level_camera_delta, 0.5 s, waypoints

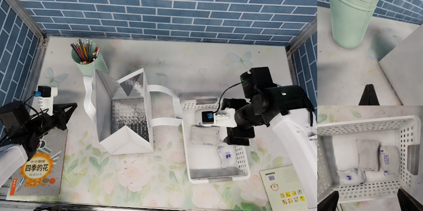R 218 628 161, -21 98 2, 1 -2 100, 88. L -302 693 251, 54 48 69, 84 -38 -39, 0. Camera 796, 1 94 34, 100 -1 0

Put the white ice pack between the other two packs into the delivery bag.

R502655498499500479493 L500500500500500500500
